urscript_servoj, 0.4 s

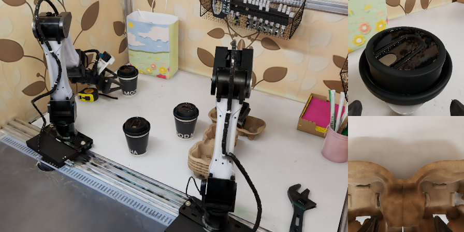R joints 27 115 78 -32 13 26, 411 -136 49, 41 -5 -91, -2 -100 4, 57. L joints 38 99 29 22 61 43, 331 379 74, 80 -49 -35, -51 -86 2, 92. Camera -533 -560 763, 66 49 -57, 60 -80 0
servoj([0.4712, 2.0096, 1.3534, -0.5619, 0.2316, 0.4455]) # right
rq_move(97) # right
servoj([0.6624, 1.7322, 0.5078, 0.3845, 1.0693, 0.7561]) # left
rq_move(0) # left

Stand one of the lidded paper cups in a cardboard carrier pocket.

servoj([0.5591, 1.7855, 1.3283, -0.6930, 0.2989, 0.4946]) # right
rq_move(0) # right
servoj([0.5692, 1.8531, 0.5967, 0.4572, 1.0527, 0.7240]) # left
